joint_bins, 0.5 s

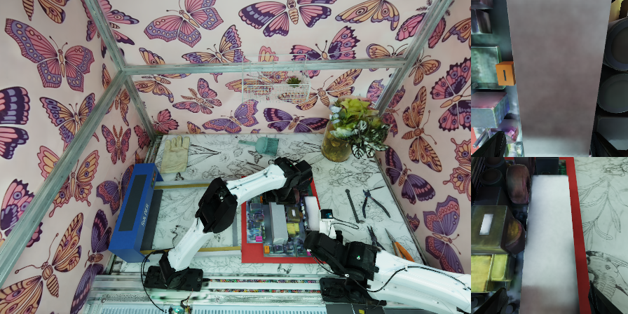R joints 66 41 20 -42 42 51, 168 -200 83, 74 5 -67, 6 -100 0, 74. L joints -55 133 121 -77 -7 -58, 280 -57 79, 12 5 -99, 5 -100 -4, 74. Camera -154 45 885, 63 7 -77, 7 -100 -4

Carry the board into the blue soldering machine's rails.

127 127 124 132 127 126 198 128 127 125 130 128 128 197
